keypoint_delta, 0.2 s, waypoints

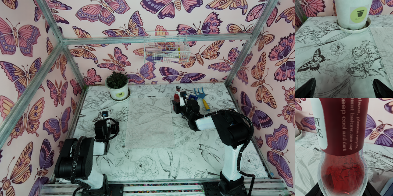R 180 791 629, -33 26 91, 94 0 35, 49. L -258 823 492, -6 44 89, 100 4 4, 91. Camera 889, -2 77 64, 100 2 0

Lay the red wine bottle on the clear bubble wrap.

R499477502508476509489477502 L500500500
